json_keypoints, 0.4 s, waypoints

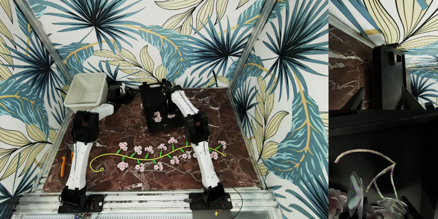R 487 -138 39, 9 1 -100, 10 -100 0, 48. L 649 95 65, 69 -63 -34, 0 -48 88, 54. Camera -99 -74 880, 60 -2 -80, -2 -100 1
{"right": {"points": [475.6, -139.3, 158.2, 483.3, -104.4, 38.7, 489.8, -172.1, 38.7]}, "left": {"points": [565.8, 170.9, 106.8, 649.3, 77.5, 98.0, 649.1, 112.9, 32.9]}}

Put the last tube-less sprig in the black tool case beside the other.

{"right": {"points": [478.8, -138.1, 148.4, 485.9, -105.8, 28.8, 492.0, -168.9, 28.9]}, "left": {"points": [566.0, 171.2, 106.8, 649.3, 77.2, 98.7, 649.1, 113.2, 32.2]}}
